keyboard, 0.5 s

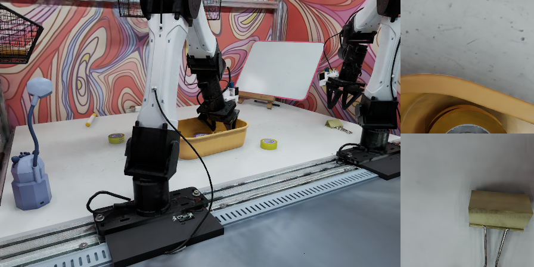R 463 237 985, -15 99 6, 94 12 33, 57. L 68 284 880, 27 90 34, 81 -2 -59, 62. Camera 320, 0 32 95, 100 0 0

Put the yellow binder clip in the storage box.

R> x1 L> a63 r40 s73 q16
